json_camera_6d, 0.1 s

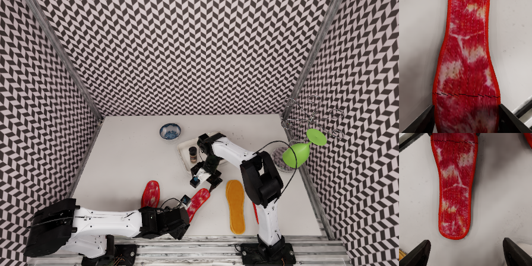R 14 230 881, -29 83 48, -79 -49 37, 86. L -82 363 818, 31 28 91, 79 45 -41, 73. Camera 896, -2 -63 -78
{"right": {"position": [0.014, 0.230, 0.881], "rotation": [-0.544, 0.268, -0.795, -0.786, -0.494, 0.372], "gripper": 0.086}, "left": {"position": [-0.082, 0.363, 0.818], "rotation": [0.526, -0.846, 0.082, 0.793, 0.454, -0.406], "gripper": 0.073}}

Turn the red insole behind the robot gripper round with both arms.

{"right": {"position": [0.019, 0.239, 0.875], "rotation": [-0.552, 0.246, -0.797, -0.790, -0.459, 0.406], "gripper": 0.086}, "left": {"position": [-0.085, 0.364, 0.822], "rotation": [0.530, -0.844, 0.079, 0.797, 0.464, -0.387], "gripper": 0.057}}
